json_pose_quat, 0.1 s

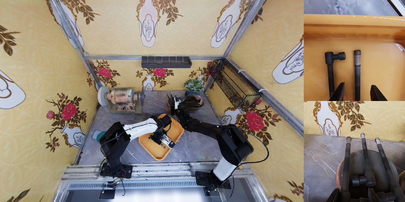R 467 -68 146, 90 25 -35, 27 -96 0, 36. L 192 26 63, -14 -22 -97, -82 58 -1, 32. Camera -45 74 796, 64 5 -77, 8 -100 0
{"right": {"position": [0.467, -0.068, 0.146], "rotation": [0.077, -0.816, -0.110, -0.563], "gripper": 0.036}, "left": {"position": [0.192, 0.026, 0.063], "rotation": [0.115, 0.456, -0.880, 0.064], "gripper": 0.032}}

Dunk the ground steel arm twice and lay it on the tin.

{"right": {"position": [0.473, -0.064, 0.148], "rotation": [0.094, -0.807, -0.098, -0.574], "gripper": 0.000}, "left": {"position": [0.195, 0.023, 0.041], "rotation": [0.113, 0.451, -0.882, 0.072]}}
